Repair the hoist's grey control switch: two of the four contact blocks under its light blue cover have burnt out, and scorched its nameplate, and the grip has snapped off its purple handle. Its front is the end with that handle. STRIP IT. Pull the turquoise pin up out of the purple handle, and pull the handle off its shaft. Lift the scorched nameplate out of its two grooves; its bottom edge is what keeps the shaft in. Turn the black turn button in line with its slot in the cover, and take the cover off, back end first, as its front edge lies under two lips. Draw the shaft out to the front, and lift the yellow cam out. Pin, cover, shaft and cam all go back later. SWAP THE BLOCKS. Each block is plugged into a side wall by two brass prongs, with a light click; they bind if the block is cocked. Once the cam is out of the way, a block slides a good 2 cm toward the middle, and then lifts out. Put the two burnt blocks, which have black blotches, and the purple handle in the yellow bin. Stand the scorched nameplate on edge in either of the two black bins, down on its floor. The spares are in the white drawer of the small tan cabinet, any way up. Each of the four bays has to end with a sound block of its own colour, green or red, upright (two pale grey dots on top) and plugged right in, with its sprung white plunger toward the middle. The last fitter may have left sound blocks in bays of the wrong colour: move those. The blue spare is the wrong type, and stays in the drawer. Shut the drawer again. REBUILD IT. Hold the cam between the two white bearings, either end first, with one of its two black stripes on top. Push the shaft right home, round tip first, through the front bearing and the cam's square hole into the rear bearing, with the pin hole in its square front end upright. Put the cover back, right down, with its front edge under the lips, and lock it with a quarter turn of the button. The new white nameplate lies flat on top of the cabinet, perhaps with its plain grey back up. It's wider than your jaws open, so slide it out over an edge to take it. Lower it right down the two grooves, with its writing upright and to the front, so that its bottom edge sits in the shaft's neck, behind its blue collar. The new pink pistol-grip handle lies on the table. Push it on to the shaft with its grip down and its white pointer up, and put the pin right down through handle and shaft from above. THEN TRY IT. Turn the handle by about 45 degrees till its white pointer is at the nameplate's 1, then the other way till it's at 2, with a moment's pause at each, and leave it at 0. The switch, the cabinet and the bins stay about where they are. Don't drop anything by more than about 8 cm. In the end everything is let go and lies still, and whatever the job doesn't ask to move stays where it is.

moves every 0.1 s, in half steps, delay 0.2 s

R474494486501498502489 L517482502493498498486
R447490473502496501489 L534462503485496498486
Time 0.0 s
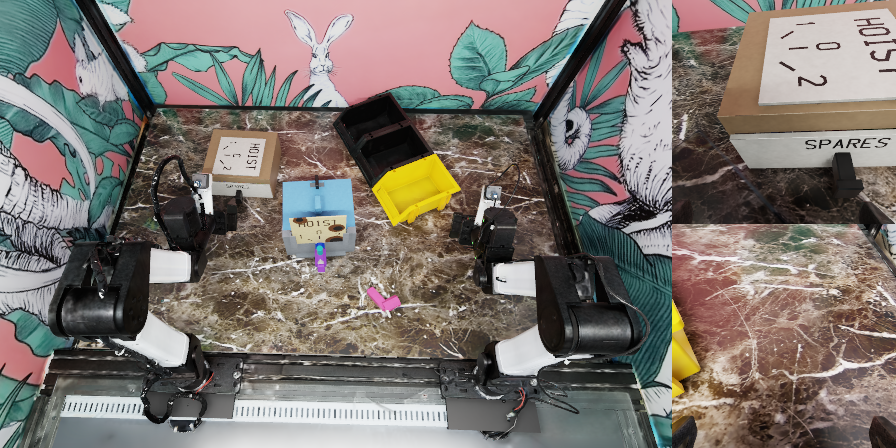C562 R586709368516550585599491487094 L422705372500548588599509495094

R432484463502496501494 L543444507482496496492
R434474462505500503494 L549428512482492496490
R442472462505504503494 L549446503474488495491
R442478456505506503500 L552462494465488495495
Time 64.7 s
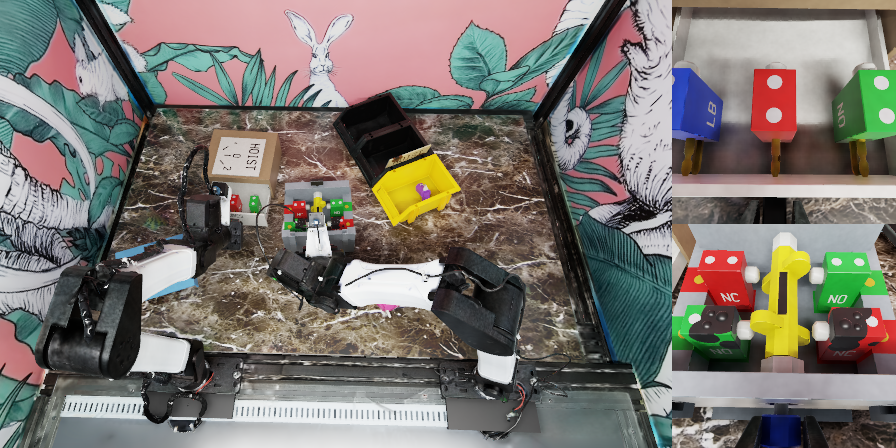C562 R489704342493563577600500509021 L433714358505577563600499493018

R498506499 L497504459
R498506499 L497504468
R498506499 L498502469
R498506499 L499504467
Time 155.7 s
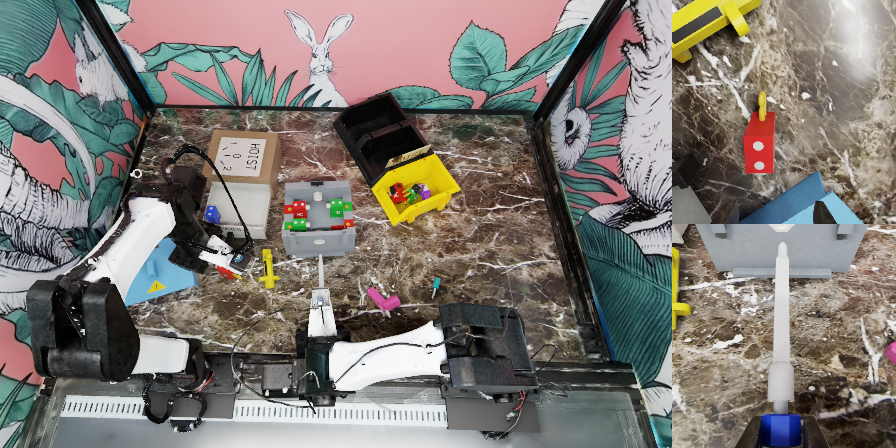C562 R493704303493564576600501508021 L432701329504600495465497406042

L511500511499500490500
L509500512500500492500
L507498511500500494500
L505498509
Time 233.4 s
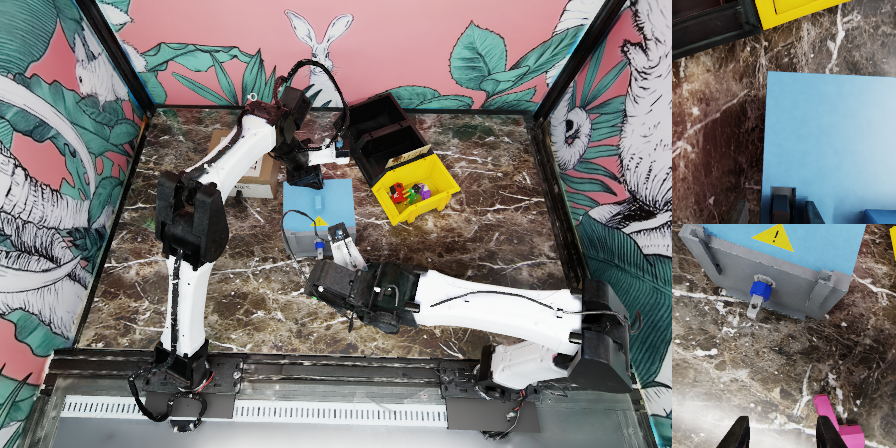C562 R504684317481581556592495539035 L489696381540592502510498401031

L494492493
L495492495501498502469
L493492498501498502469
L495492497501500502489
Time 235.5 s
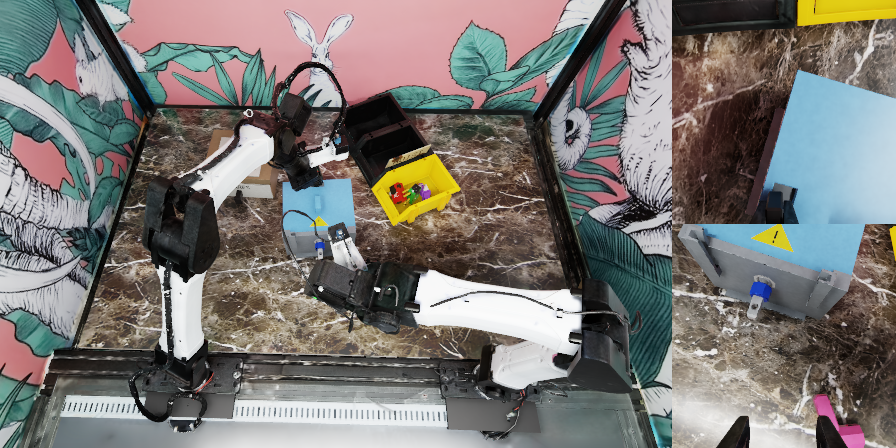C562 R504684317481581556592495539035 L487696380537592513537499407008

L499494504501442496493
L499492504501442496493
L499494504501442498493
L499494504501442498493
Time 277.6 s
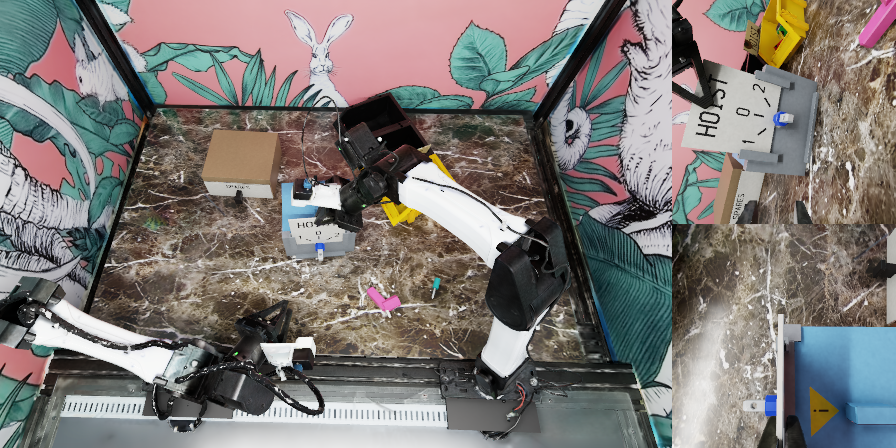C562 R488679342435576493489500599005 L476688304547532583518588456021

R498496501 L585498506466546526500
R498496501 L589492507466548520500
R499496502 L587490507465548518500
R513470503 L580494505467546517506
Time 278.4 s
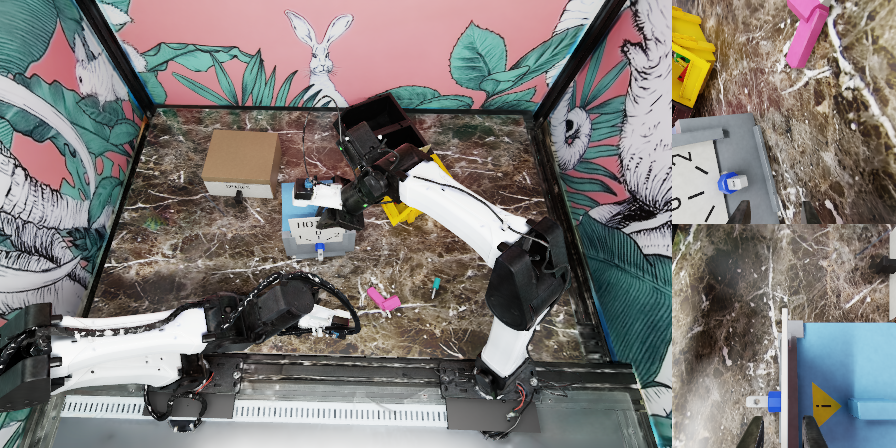C562 R490677342436576493490501599020 L493695313547572551477566428028

R554436500499518496500 L546490508478526512500
R564454514498526494500 L546492508478528512505
R573474526498534492500 L543496507475530515505
R569488525497532490500 L536494511478524512500
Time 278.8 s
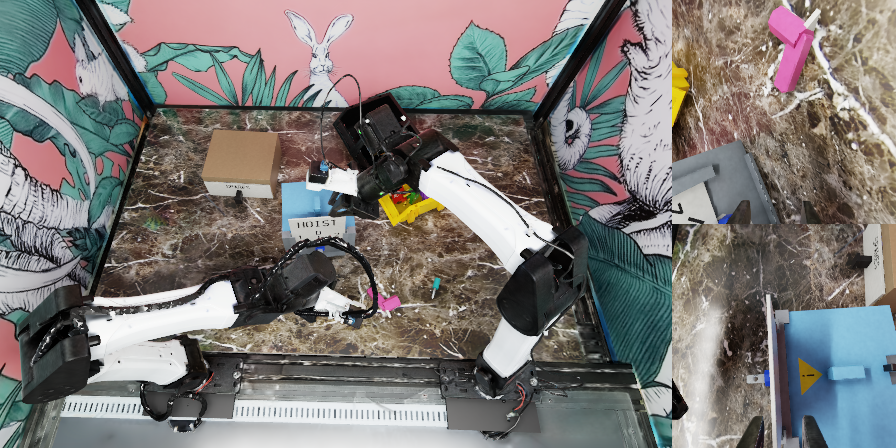C562 R497668344435576498498501600020 L500696316544583534462552424030

R578502528497536488500 L539496512477524515500
R580512528496538486500 L537500506474528518500
R566516523496532486500 L533498508477524515500
R573514534499536488500 L531504508475524515500
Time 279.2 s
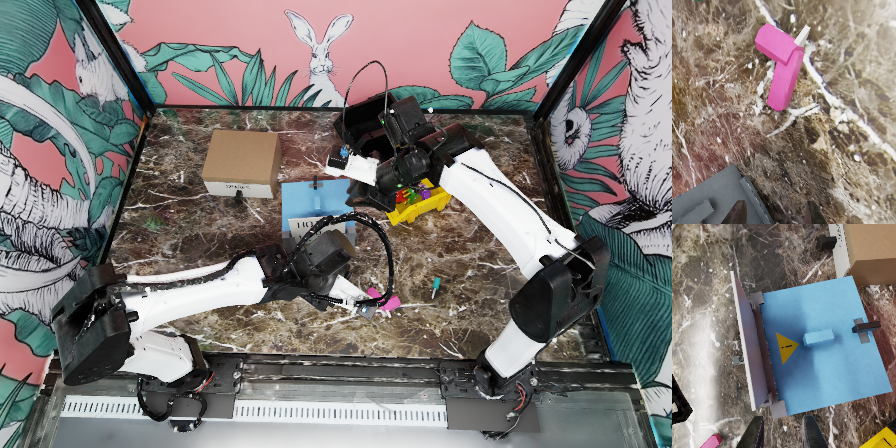C562 R507667349437577507515503599020 L507697319538590520450538423033

R573512538501538489500 L526506503472526518505
R567510534503534489500 L526504505475524515500
R563504535504532491500 L521508502475522515505
R555500533506528492500 L511508493477520515500
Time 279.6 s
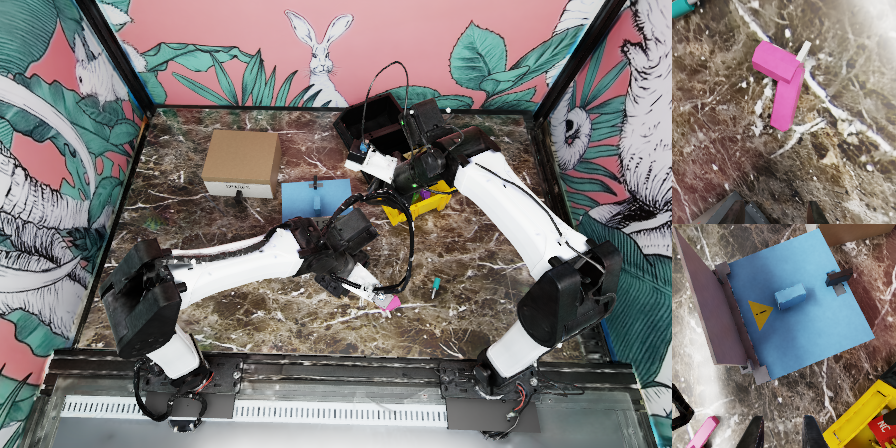C562 R517671354443581514532506595020 L514700323531595507440525424037

R554502529504528493500 L513506494476520513500
R551502528504526491500 L509506495478516512500
R539498521506520492500 L503502495482514509500
R527496515507512494500 L500504494482512509505
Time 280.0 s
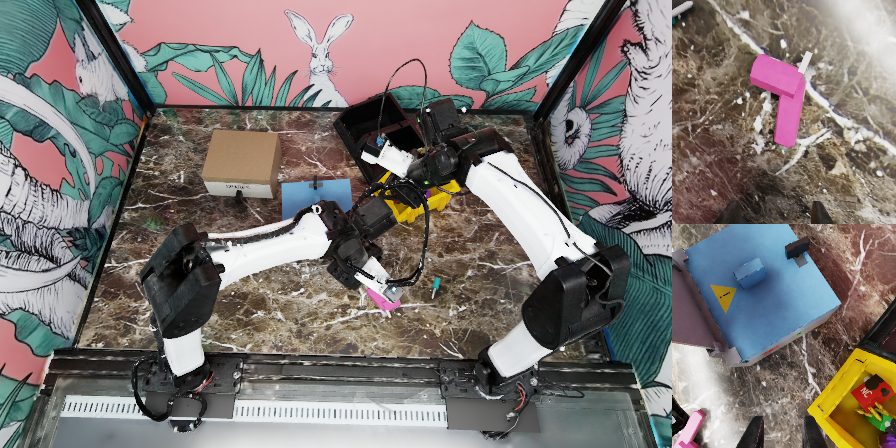C562 R523672357446582520542506590020 L517702323524597497433515427039

R519494509507508494500 L500506492482512509505
R515492508507506496500 L502508493482512509500
R514492506505506496500 L502512491482512509500
R512492505505504496500 L499510490482512509500
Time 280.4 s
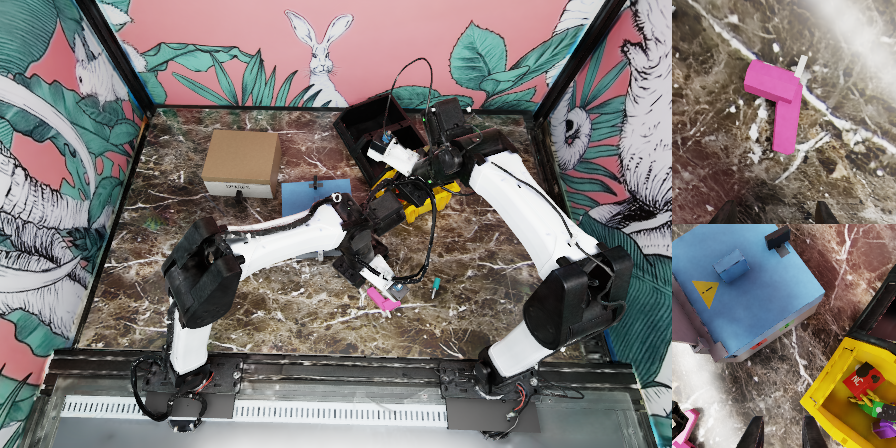C562 R525673359448583523547505588020 L518704323519598491429507429044

R514492505505504496500 L497504490485510504500
R512492505505504496500 L495498491488508501500
R507496504 L494494491490506501500
R502500501 L495492495492504500500
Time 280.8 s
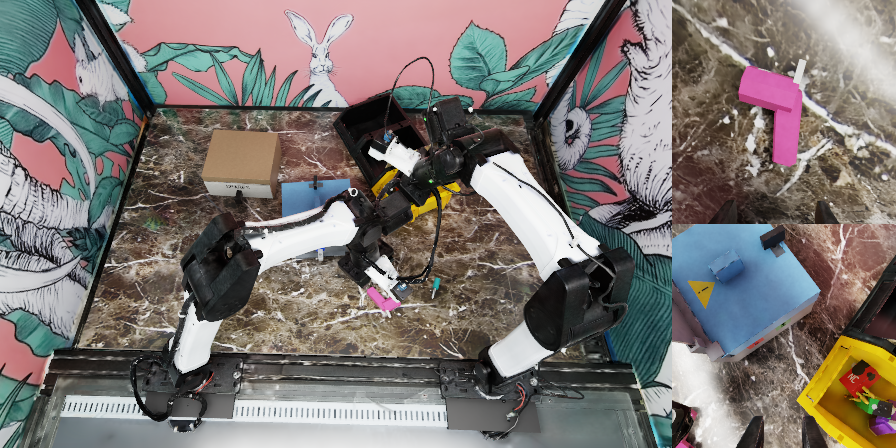C562 R526672359449583524548504588020 L520706323515598486426501432044

L497492497491502498500
L497494497491502498500
L497496497494502500500
L499498496
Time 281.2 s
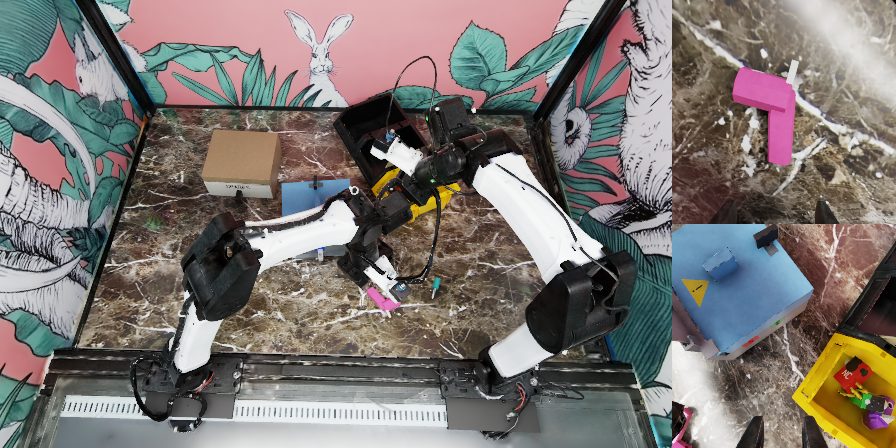C562 R527672360451583526549502587020 L519706323514598484426500433044

L499500496
hold
hold
hold
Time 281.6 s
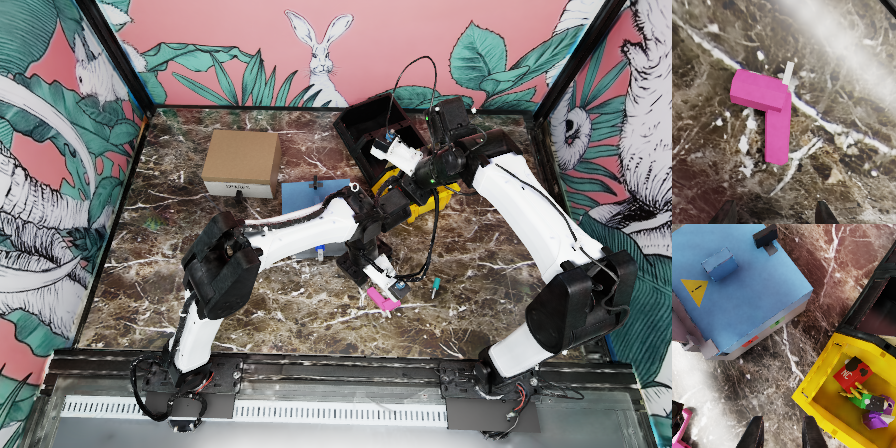C562 R527672360451583526549502587020 L519705323514597482425498434044

hold
L506520500498504501500
L512538499498506501500
L515538500498506501500
L514534498
L514526496
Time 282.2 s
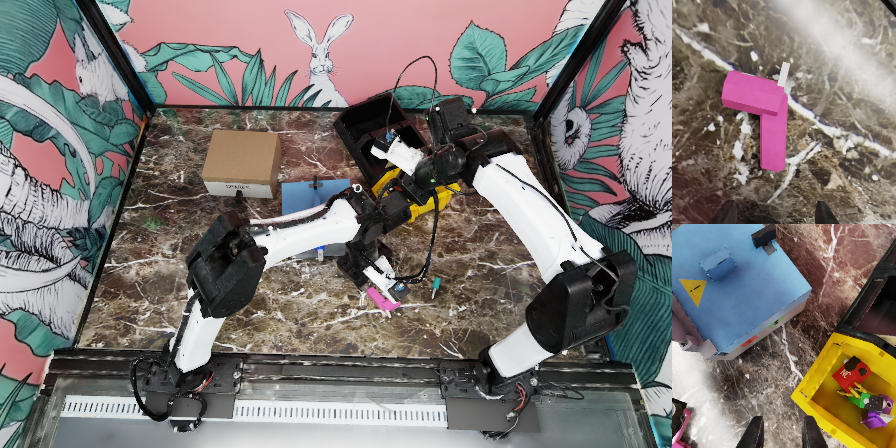C562 R527672360451583526549502587020 L519709322512597480424496435044

L513524494
L508532492
L503530489
L503530489
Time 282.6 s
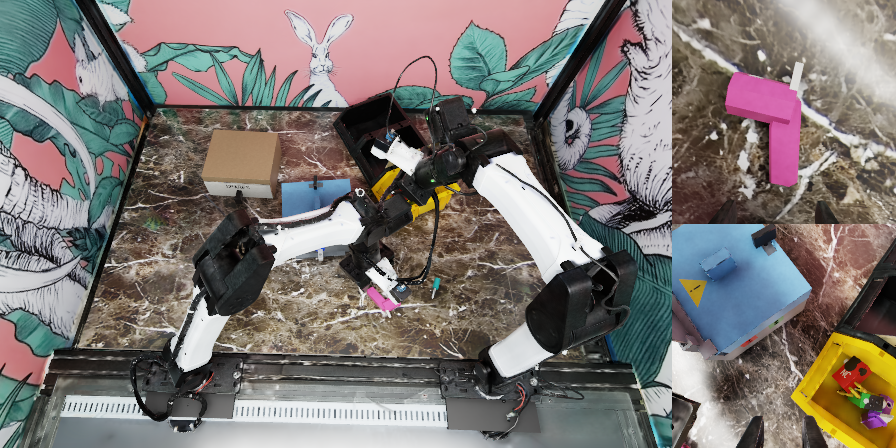C562 R527672360451583526549502587020 L521712323513597480424497435044

L505526486
L505528486
L503524487
L501526487
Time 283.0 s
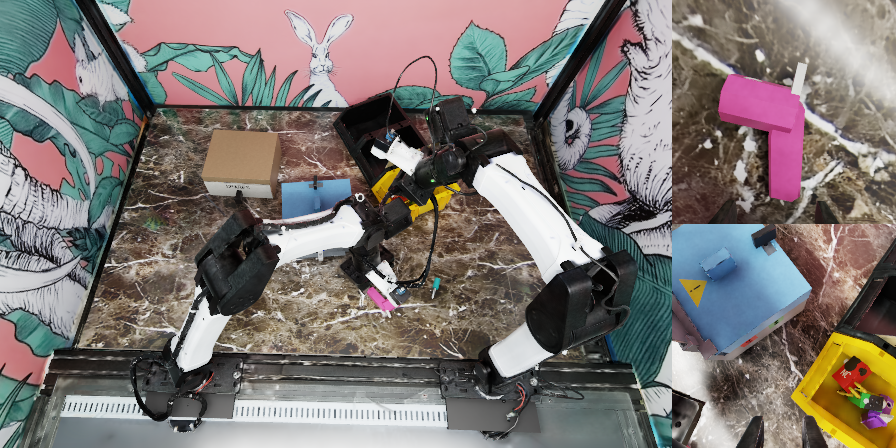C562 R527672360451583526549502587020 L521715323514597480424498435044

L500524485499502502500
L500522485
L498518486
L499514488
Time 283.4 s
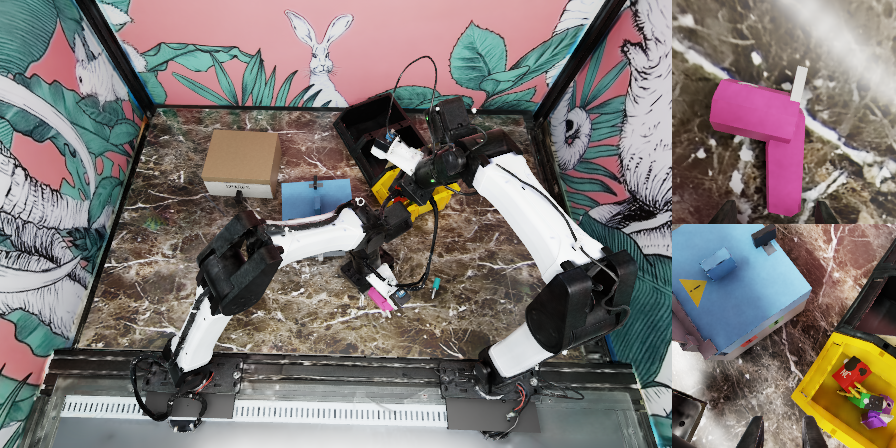C562 R527672360451583526549502587020 L521717322514597480423498436044

L497512490
L497510490
L497510490
L498508492
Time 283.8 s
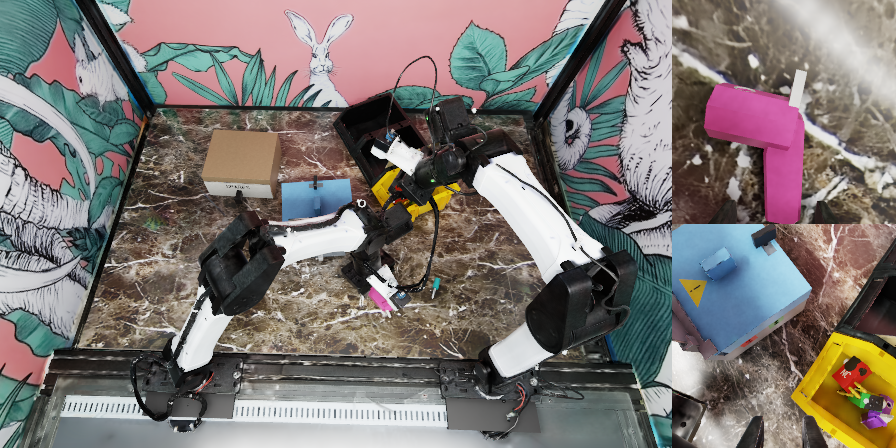C562 R527672360451583526549502587020 L521718322513597480423497436044

L500504494498500501460
L499504498500498500460
L500502500500498500478
L500502500501498502483
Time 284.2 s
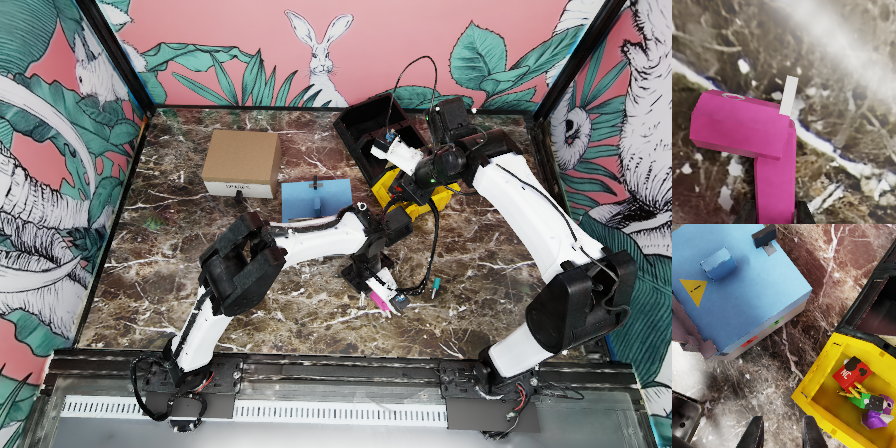C562 R527671360451583526549502587020 L521719321513597480423497437020

L498502499501498502483
L498502499501498502483
hold
hold
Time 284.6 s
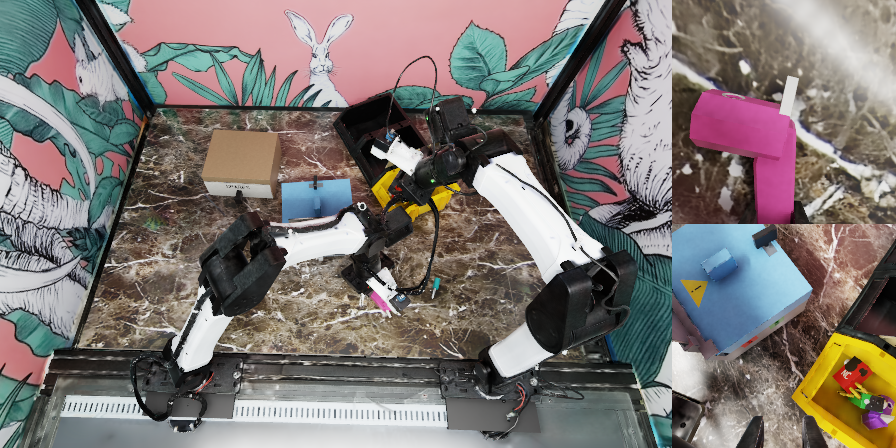C562 R527671360450583526549502587020 L521719321513597479423497436018

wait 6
L498472499
L496442499
L498426501
L501428504
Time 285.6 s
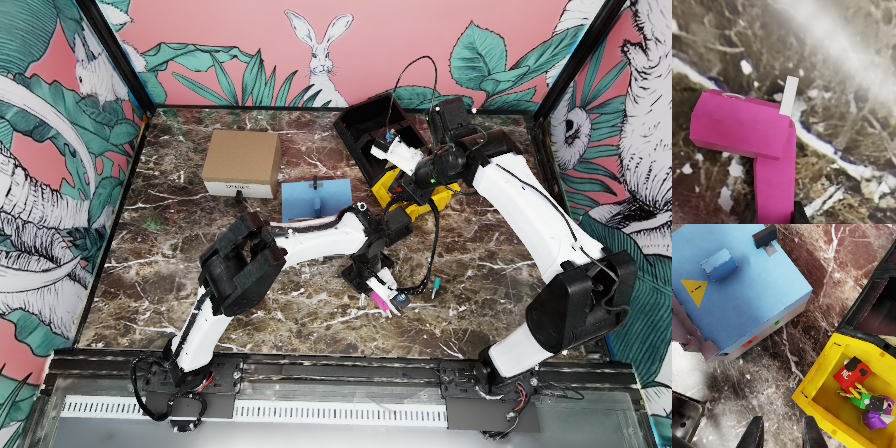C562 R527671360450583526549502587020 L521719320512597479424496436018

L505440509505500495490
L502452508505500495490
L505452509504500493490
L507452511506500492490
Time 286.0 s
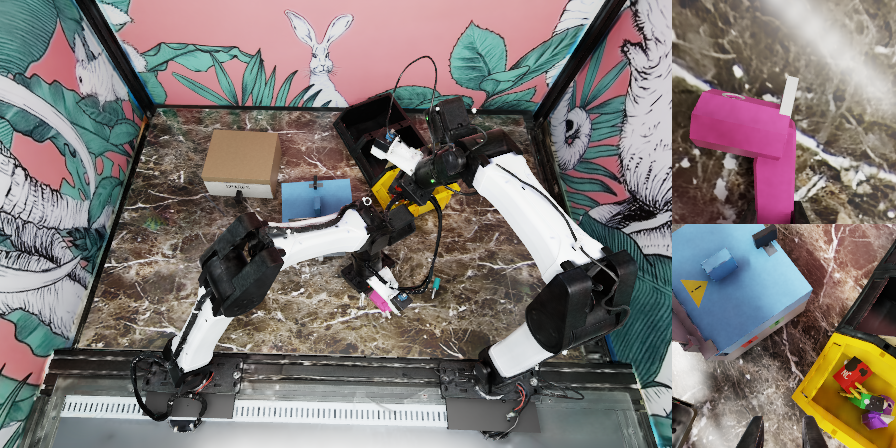C562 R527671360450583526549502587020 L520716319509597477424492436018

L509452512506500492490
L509456512506500490490
L507468511504500493490
L502488506
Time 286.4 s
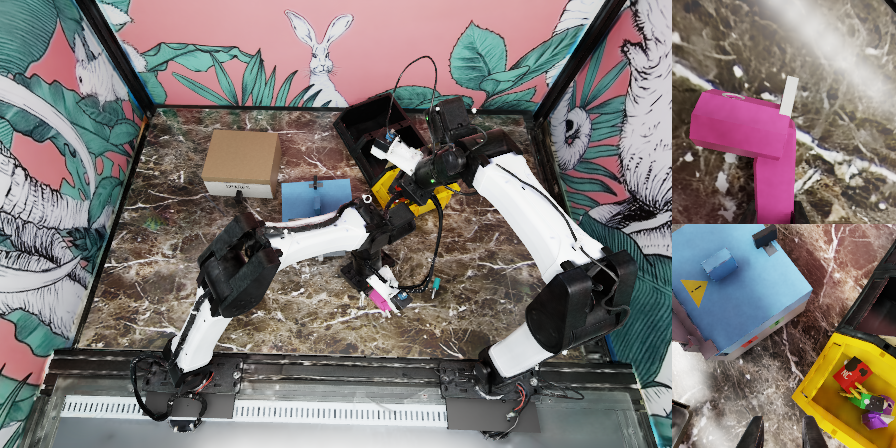C562 R527671360450583526549502587020 L521713319510597478423493436018

hold
L500508500
L500508500
L500508500
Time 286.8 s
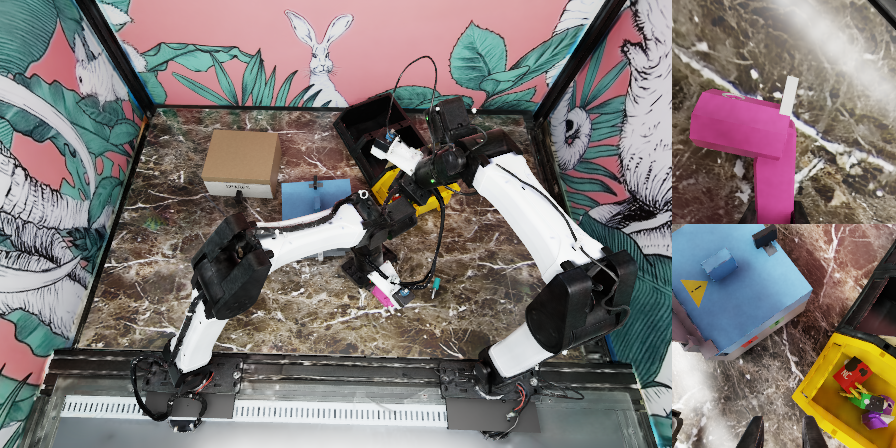C562 R527671360450583526549502587020 L521709320513597479423497436018

L500508500
L500508500
L500508500
L500508500
L500506500
L500506500
L500506500
L500506500
L500506500
L500506500
L500506500
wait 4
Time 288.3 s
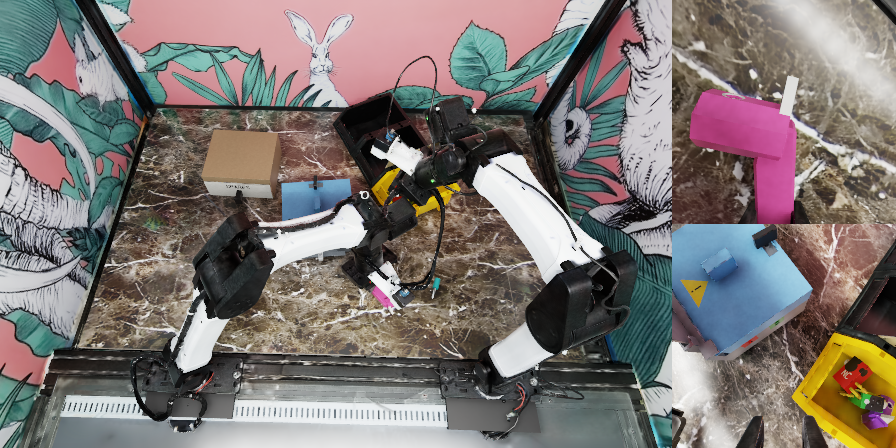C562 R527671360450583526549502587020 L521710320512597479423496436018

R500500500500500500530 L499492488494490491490
R500500500500500500530 L497486474486480481490
R500500500500500500516 L494476462481470474490
L498452463480464466490
L512432470482460457490
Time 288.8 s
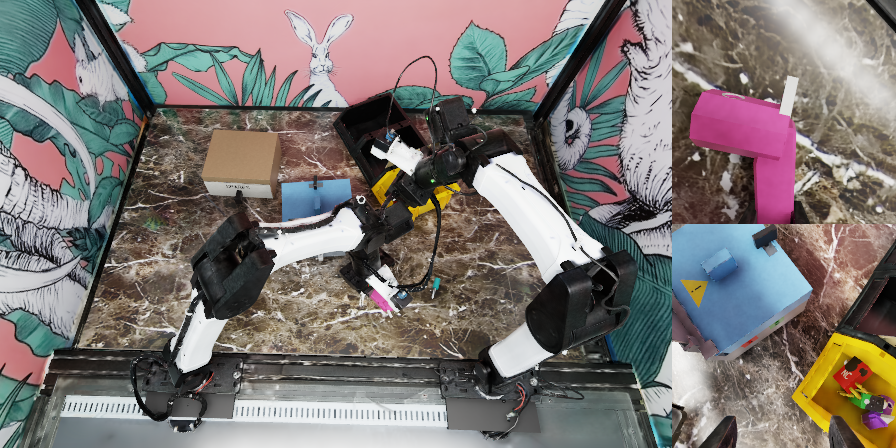C562 R527671360450583526549502587049 L519713317514596475426494434018

L515430473482460455490
L512436474480460456490
L508440475478460456490
L505438480478460456490
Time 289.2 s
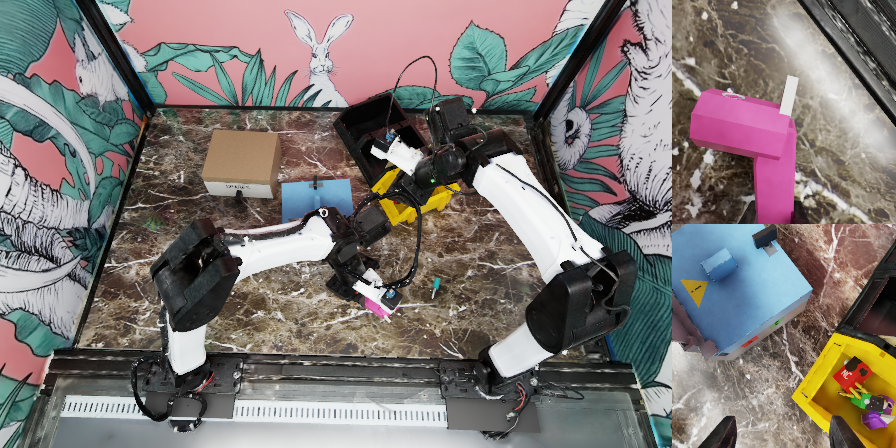C562 R527671360450583526549502587049 L516708312532590471438497422018

L506434484478460456490
R507480479504512507500 L508430490480462456490
R513460457508524514500 L504428493480462456490
R512456461508524512500 L510440497484472463490
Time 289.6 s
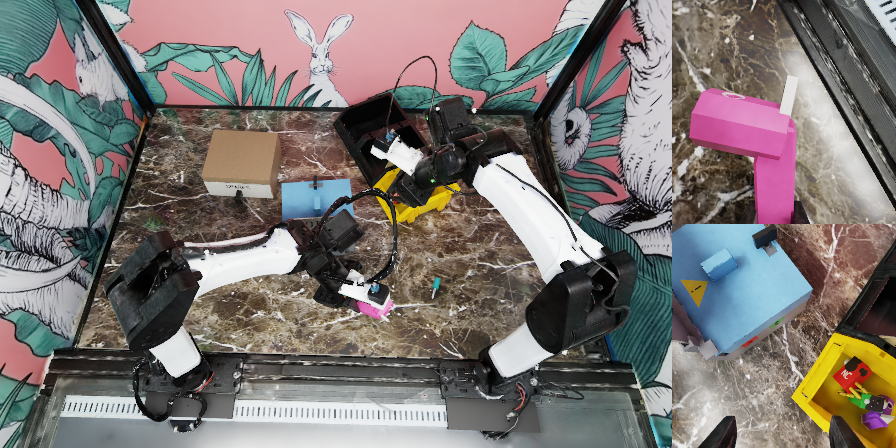C562 R527672359451583526550503587049 L512703307553580470456495410018

R508438461515530517500 L507440502484474463490
R502440460517534518500 L505440505484472463490
R504466468512530513500 L501448504487478468490
R503458464514534515500 L499440504489476466490
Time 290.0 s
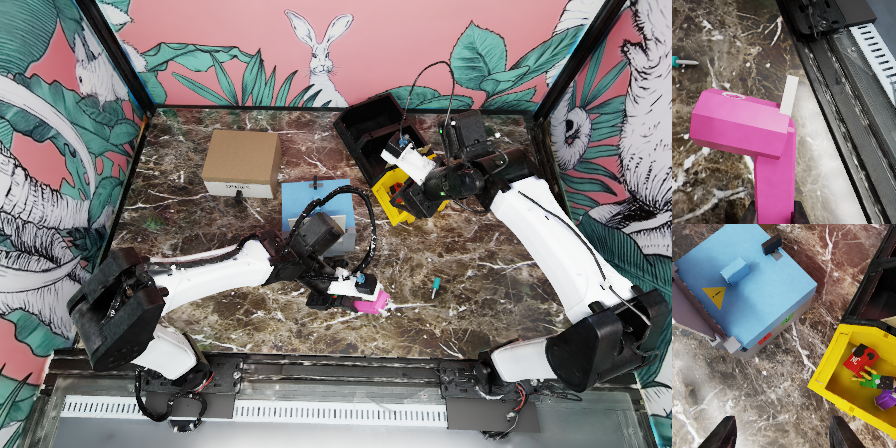C562 R529666351448579533558505581049 L511698306565571473468493405018

R501452466517540518500 L499436511488474462490
R501464475514534513500 L498446509489478468490
R500456471517538516500 L497442513489476466490
R498452469517544518500 L498438517488474462490
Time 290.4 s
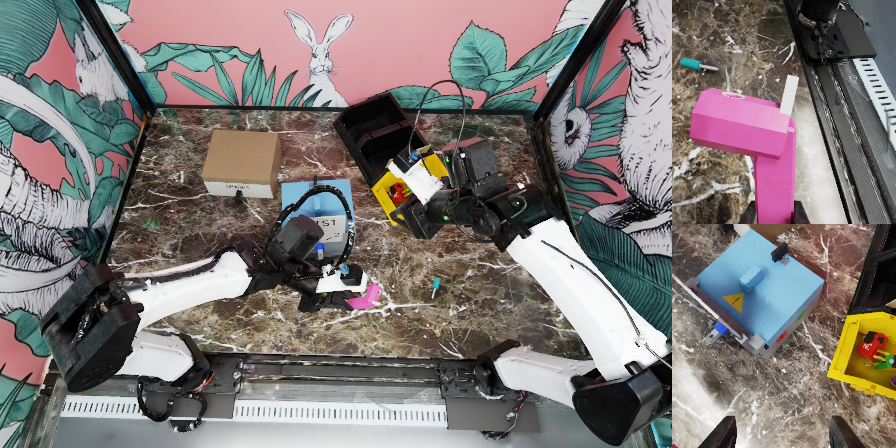C562 R529661341447574542568507573049 L508695306575562477481488403018

R498468476514538515500 L495446514491480467490
R496460472515544519500 L495440518492478465490
R495460472518550520500 L496436522491476461490
R495468481517544516500 L495446518493480467490
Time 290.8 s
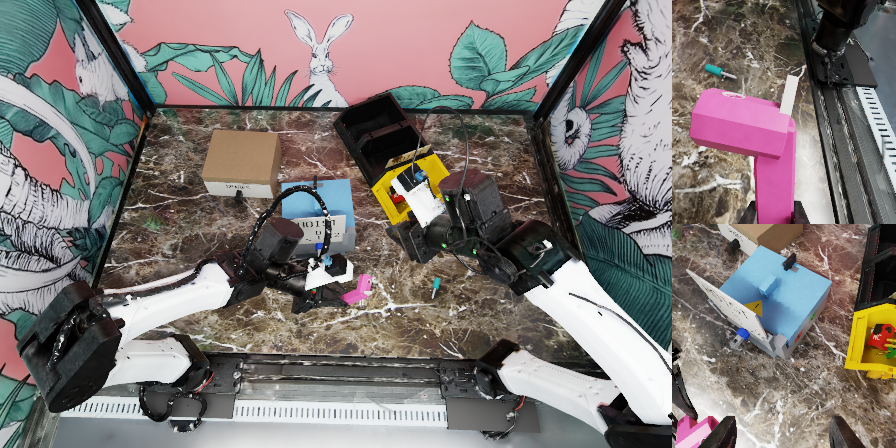C562 R527657331448568551575509565049 L505692308584552483492481402018

R494466479518548520500 L493442521492478465490
R495466481521558523500 L493436527494474462490
R493472483518548520500 L494444522495478466490
R491476482519552524500 L493440527496478464490
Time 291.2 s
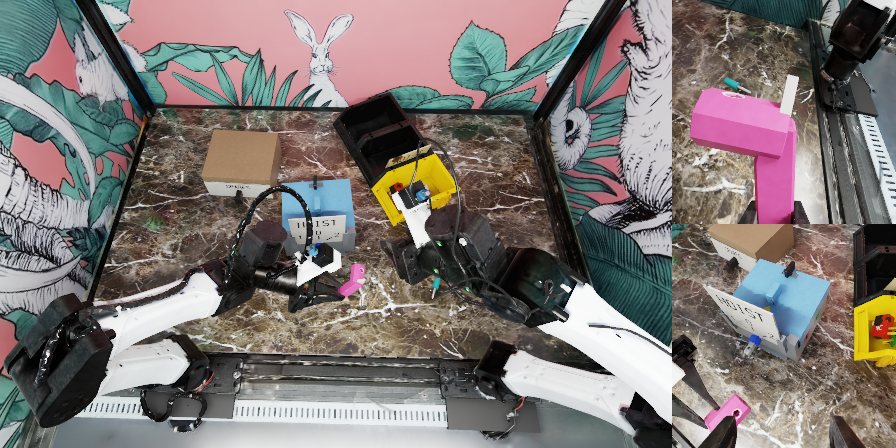C562 R523654322451563560582512555049 L502689310590542491502474404018

R494482487519562526500 L492438533496474462490
R490488486518552520500 L491444527499478465490
R486500487520554521500 L497446519503486472490
R485504492521560525500 L504444515511492478490
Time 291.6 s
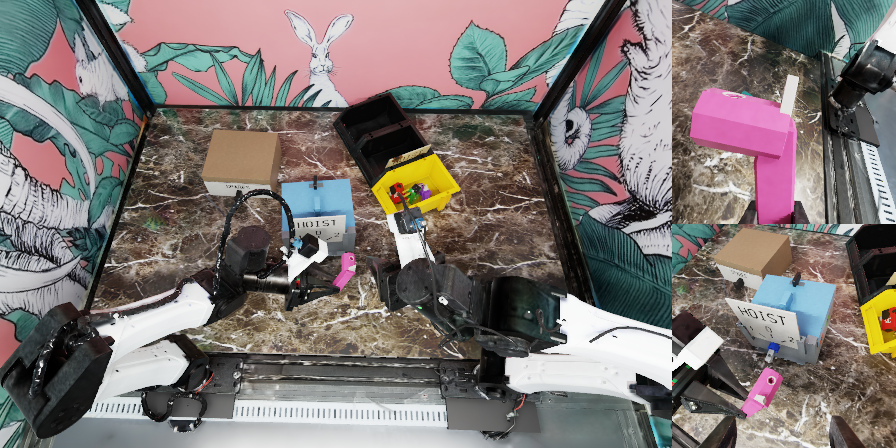C562 R516653311454555570588518544049 L500688314595531500513463408018

R490494492521548523500 L503452512512496482490
R487498499521548525500 L503458510513496486490
R488492509524546529500 L502460508513496486490
R482492509524544527500 L502466506513498488490
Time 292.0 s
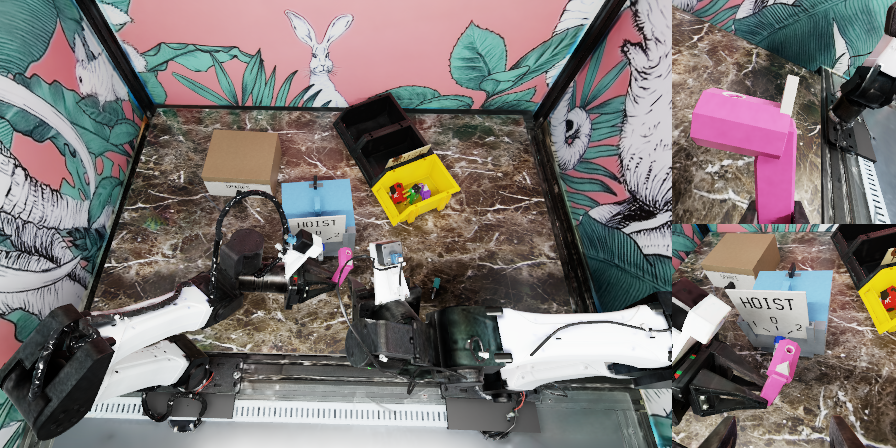C562 R511660307465552578594520529050 L500685314596528502513462409018

R487486506523532523500 L502476506510498491490
R492478515521528523500 L501490504505498496490
R497476519522526521500
R493480521521522517500
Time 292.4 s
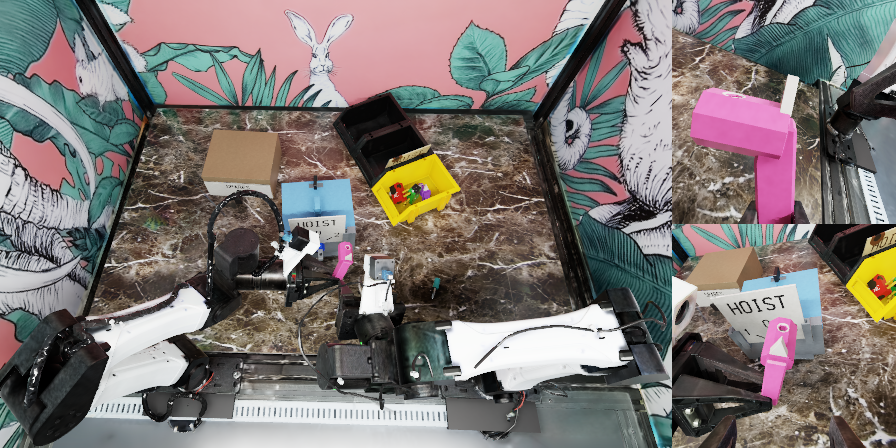C562 R508665307475547585595526514050 L500681315597522504512466407018

R491482519520520513500 L498504501
R493480521520518511500
R493476519520516511500
R491476519522516511500
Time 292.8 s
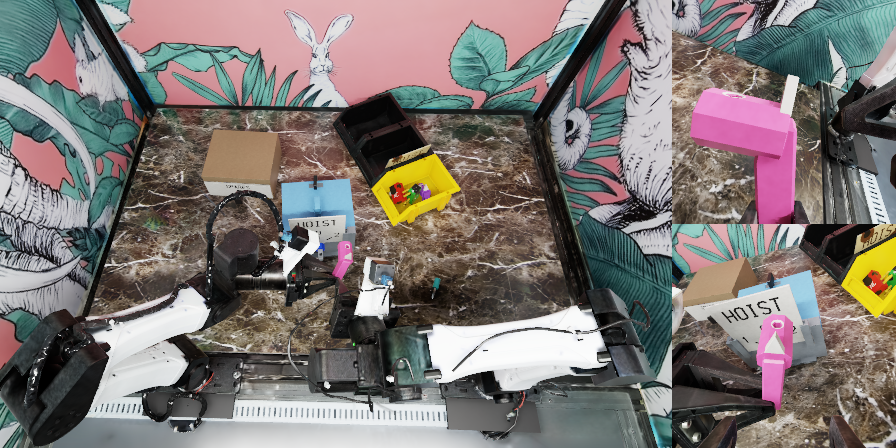C562 R506667308479544587595531507050 L500680315597522505512466407018

R491476519522516511500
R493474519521514509500
R496470518519510507500
R500464516518508505500
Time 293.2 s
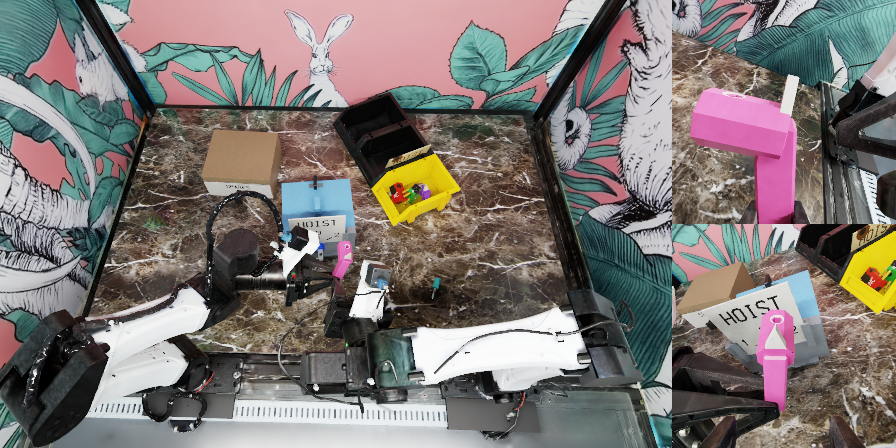C562 R505669308482542589594534503050 L500680316597522505513466407018

R500464516518508505500
R502464514518506504500
R502464514518506504500
R501468512517506502500
